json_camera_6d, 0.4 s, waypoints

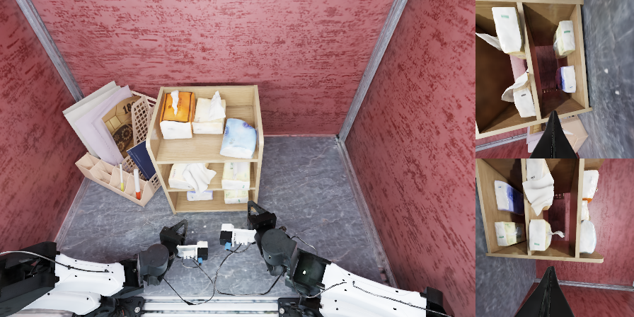R 39 132 726, -33 -65 69, -1 -73 -69, 3. L -173 210 827, 31 -58 75, -11 76 64, 0. Camera 905, 0 -64 -77
{"right": {"position": [0.039, 0.132, 0.726], "rotation": [-0.945, 0.236, -0.229, -0.015, -0.726, -0.688], "gripper": 0.003}, "left": {"position": [-0.173, 0.210, 0.827], "rotation": [0.944, 0.282, -0.174, -0.109, 0.761, 0.639], "gripper": 0.000}}

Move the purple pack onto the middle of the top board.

{"right": {"position": [-0.011, 0.087, 0.704], "rotation": [-0.932, 0.283, -0.224, -0.043, -0.704, -0.709], "gripper": 0.039}, "left": {"position": [-0.169, 0.205, 0.850], "rotation": [0.962, 0.216, -0.167, -0.055, 0.754, 0.654], "gripper": 0.000}}
